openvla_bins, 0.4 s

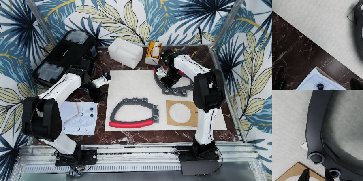R 192 -24 952, 2 53 85, 75 -57 33, 24. L -208 19 899, 22 34 91, 62 68 -40, 92. Camera 887, -1 -49 -87

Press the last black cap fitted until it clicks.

183 132 120 142 129 153 255 128 128 128 128 128 128 254
